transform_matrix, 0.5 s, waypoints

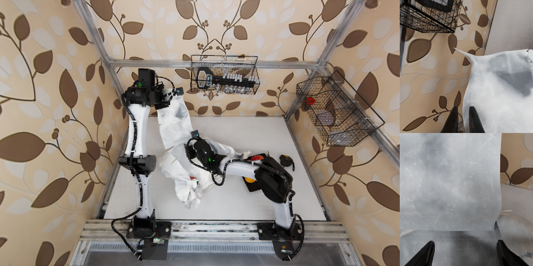R 397 118 147, 81 45 -37, 46 -88 -7, 69. L 511 225 369, 70 -31 -64, -71 -22 -67, 11. Camera -122 69 890, 62 0 -78, 1 -100 0
right matrix: 0.362 0.463 0.809 0.397 0.115 -0.883 0.455 0.118 0.925 -0.072 -0.373 0.147; gripper: 0.069
left matrix: -0.070 -0.706 0.705 0.511 -0.926 -0.217 -0.309 0.225 0.371 -0.674 -0.639 0.369; gripper: 0.011

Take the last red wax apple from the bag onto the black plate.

right matrix: 0.412 0.408 0.815 0.397 -0.013 -0.892 0.453 0.112 0.911 -0.197 -0.362 0.145; gripper: 0.076
left matrix: -0.118 -0.684 0.720 0.507 -0.921 -0.196 -0.337 0.228 0.371 -0.703 -0.606 0.374; gripper: 0.000
